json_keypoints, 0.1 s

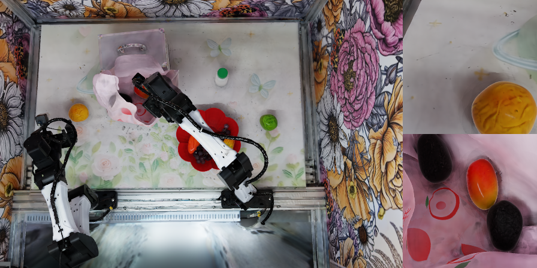R 353 34 239, 34 42 -84, 78 -63 0, 62. L 271 394 164, 80 15 -59, 18 -98 0, 94. Camera 36 -125 1410, 16 0 -99, -1 -100 0
{"right": {"points": [312.3, -16.5, 339.9, 321.1, 59.3, 238.6, 384.5, 7.8, 238.6]}, "left": {"points": [175.1, 375.4, 234.9, 281.1, 337.7, 164.3, 260.1, 449.4, 164.6]}}

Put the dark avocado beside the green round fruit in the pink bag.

{"right": {"points": [266.5, -29.3, 368.3, 285.0, 53.1, 273.6, 346.4, -2.2, 273.5]}, "left": {"points": [175.1, 375.3, 235.0, 281.0, 337.4, 164.3, 260.0, 449.3, 164.6]}}
